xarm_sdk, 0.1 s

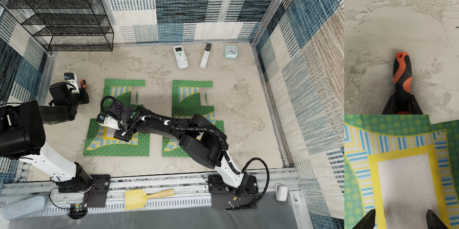R 222 172 36, 8 47 -88, 98 -18 -1, 62. L 427 394 19, 78 9 -62, 12 -99 1, 17. Camera -11 -49 807, 37 0 -93, 1 -100 1
right.set_servo_cartesian([222.1, 172.4, 36.5, -179.5, -28.8, 79.5])
right.set_gripper_position(567)
left.set_servo_cartesian([427.2, 394.4, 19.1, 179.2, -51.7, 7.3])
left.set_gripper_position(153)

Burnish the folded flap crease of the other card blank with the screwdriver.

right.set_servo_cartesian([228.6, 173.6, 41.0, -180.0, -29.4, 79.3])
right.set_gripper_position(569)
left.set_servo_cartesian([410.4, 396.6, 45.6, 177.2, -49.2, 12.2])
left.set_gripper_position(0)
